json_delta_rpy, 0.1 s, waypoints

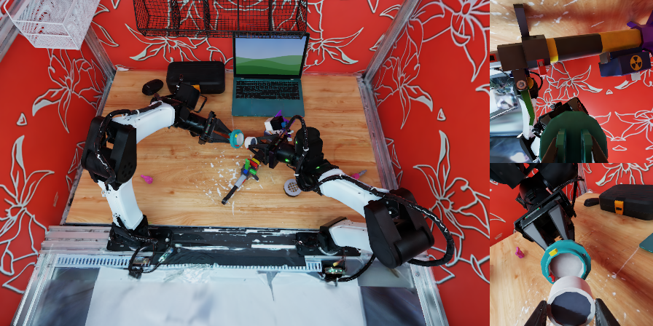R 274 -63 168, 45 85 -25, 80 -51 -30, 40. L 310 23 148, -20 -92 -35, 93 -28 21, 26. Camera -154 -33 869, 46 0 -89, 2 -100 1

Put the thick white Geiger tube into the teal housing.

{"right": {"position": {"x": 0.9, "y": 9.5, "z": 16.2}, "rotation": {"roll": 2.7, "pitch": -3.7, "yaw": 0.8}, "grip": 0.36}, "left": {"position": {"x": -3.3, "y": -2.6, "z": 3.6}, "rotation": {"roll": -1.8, "pitch": 1.4, "yaw": -0.7}, "grip": 0.16}}
